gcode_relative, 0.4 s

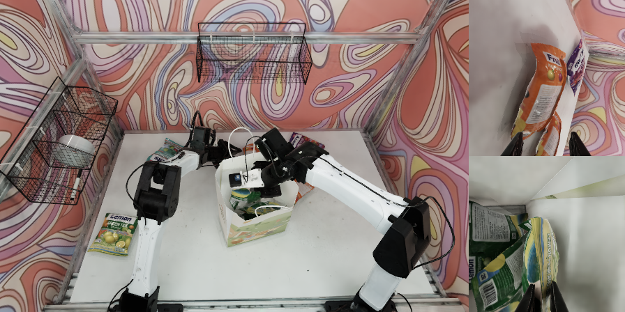R 310 -3 207, 23 43 -87, 94 14 32, 11. L 552 41 73, 37 -79 -48, 23 -43 87, 39. Camera -124 60 880, 64 -1 -77, -2 -100 0

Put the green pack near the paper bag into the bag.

T1 G91 G1 X0.2 Y1.0 Z-10.3 A-0.5 B0.3 C-0.1 S9.7
T2 G91 G1 X0.0 Y0.0 Z0.0 A0.0 B0.0 C0.0 S39.5
